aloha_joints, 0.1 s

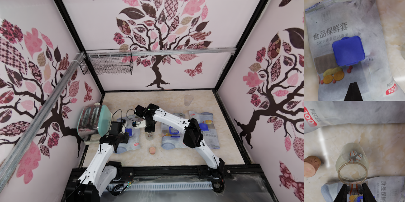R joints 57 135 131 -82 0 -30, 257 94 119, 4 5 -100, 100 -5 4, 23. L joints -8 52 31 -40 0 0, 222 272 102, 49 -7 -87, -15 -99 0, 0. Camera -139 61 914, 64 1 -77, -2 -100 -3
[-0.141, 0.905, 0.545, -0.705, 0.006, -0.003, 0.00, 1.000, 2.364, 2.289, -1.428, 0.007, -0.530, 0.25]

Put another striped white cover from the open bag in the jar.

[-0.141, 0.905, 0.545, -0.705, 0.006, -0.003, 0.00, 1.003, 2.365, 2.289, -1.421, 0.010, -0.537, 0.17]
